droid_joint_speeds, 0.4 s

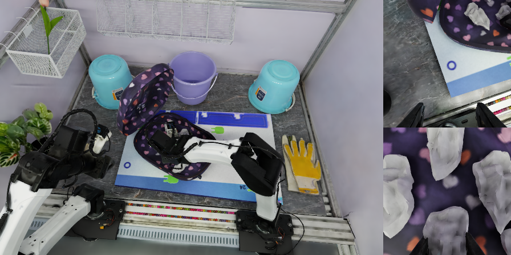R joints 65 110 71 -30 23 45, 239 47 49, 49 13 -86, 26 -97 0, 38. L joints -17 31 49 -78 1 2, 122 260 182, 47 -17 -86, -34 -94 0, 57. Camera -154 -32 865, 53 2 -85, 7 -100 2

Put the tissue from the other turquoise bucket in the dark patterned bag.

[0.02, -0.08, 0.06, -0.13, 0.01, 0.02, 0.37, 0.00, 0.00, 0.00, 0.00, 0.00, 0.00, 0.37]
